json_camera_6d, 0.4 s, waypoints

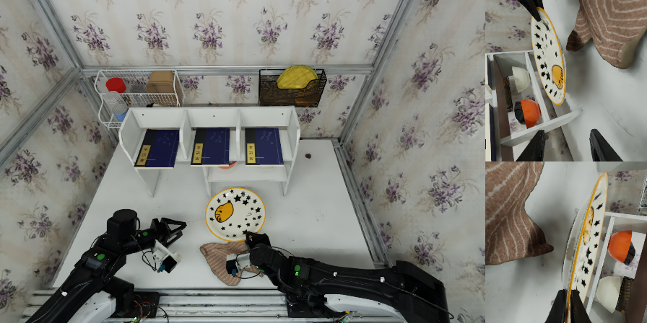R 23 248 784, -42 -31 85, -26 -86 -44, 4. L -200 221 760, 76 -6 65, -39 76 52, 41. Camera 864, 0 -65 -76
{"right": {"position": [0.023, 0.248, 0.784], "rotation": [-0.867, 0.411, -0.281, -0.265, -0.859, -0.438], "gripper": 0.004}, "left": {"position": [-0.200, 0.221, 0.760], "rotation": [0.524, 0.648, -0.553, -0.389, 0.759, 0.522], "gripper": 0.041}}

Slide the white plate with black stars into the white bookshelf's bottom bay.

{"right": {"position": [-0.009, 0.240, 0.778], "rotation": [-0.766, 0.506, -0.397, -0.285, -0.820, -0.496], "gripper": 0.000}, "left": {"position": [-0.200, 0.221, 0.760], "rotation": [0.523, 0.649, -0.552, -0.389, 0.758, 0.523], "gripper": 0.042}}
